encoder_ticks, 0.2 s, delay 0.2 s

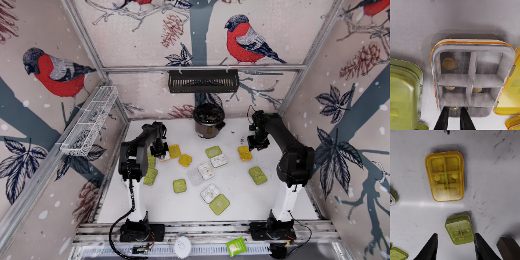R joints 4 115 104 -81 1 0, 379 -283 124, -2 -1 -100, 6 -100 0, 42. L joints -5 124 96 -65 3 -23, 396 259 28, -7 -3 -100, 31 -95 1, 12. Camera -118 50 887, 65 0 -76, -1 -100 -1
2089,3355,3234,1128,2058,2048,42,1991,3462,3136,1304,2088,1792,12

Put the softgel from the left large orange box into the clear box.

2089,3355,3234,1128,2058,2048,42,1987,3467,3134,1307,2088,1783,11
